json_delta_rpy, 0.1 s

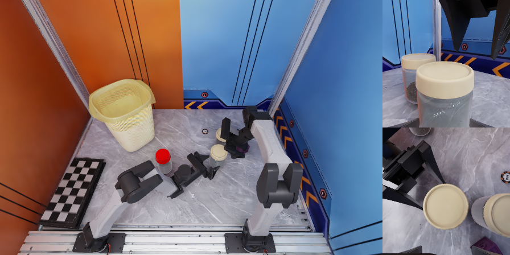R 350 -269 144, 13 46 -88, 98 -19 5, 74. L 345 -178 43, 62 -78 6, -79 -62 0, 72. Camera -126 -67 881, 64 0 -77, 0 -100 0

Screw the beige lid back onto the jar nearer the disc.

{"right": {"position": {"x": 0.1, "y": 0.4, "z": -0.9}, "rotation": {"roll": 0.1, "pitch": 0.1, "yaw": 0.1}, "grip": 0.99}, "left": {"position": {"x": 0.0, "y": 0.0, "z": 0.4}, "grip": 0.82}}
